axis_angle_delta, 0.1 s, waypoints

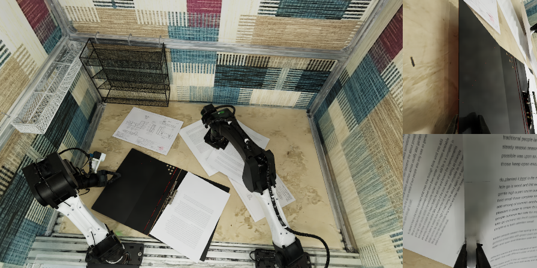R 451 -57 60, 12 -3 -99, -47 -88 -3, 8. L 298 374 24, 45 -75 -49, -26 -63 73, 18. Camera -110 11 967, 57 0 -82, 4 -100 3

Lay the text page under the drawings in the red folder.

right position: -0.5 -0.8 0.9; rotation: -0.91 0.20 -0.36 0.2; gripper: 0.0
left position: 0.0 0.0 0.1; rotation: -0.99 0.10 0.14 0.5; gripper: 1.4
